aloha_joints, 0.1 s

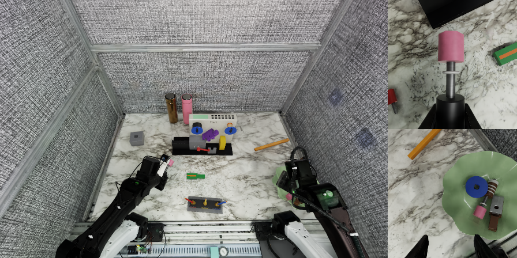R joints 11 37 48 -73 19 39, 157 -334 184, 51 -24 -83, -53 -85 -8, 52. L joints -21 51 29 -33 0 7, 230 220 98, 55 -21 -81, -45 -89 -8, 30. Camera -118 64 887, 63 0 -78, -1 -100 -1
[-0.358, 0.887, 0.511, -0.572, 0.001, 0.127, 0.32, 0.184, 0.640, 0.839, -1.270, 0.332, 0.674, 0.56]

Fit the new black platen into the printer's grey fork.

[-0.317, 0.890, 0.551, -0.583, 0.115, 0.330, 0.00, 0.266, 0.697, 0.879, -1.263, 0.265, 0.663, 0.58]
